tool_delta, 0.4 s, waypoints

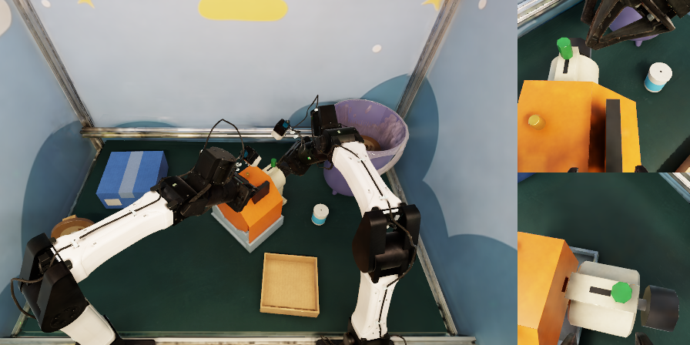R 85 654 594, -58 72 37, 56 2 83, 34. L -13 631 481, 56 60 57, 72 -1 -70, 33. Camera 882, 1 76 64, 100 -2 0

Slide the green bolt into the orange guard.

R501508502496500501500 L480478442497490506501
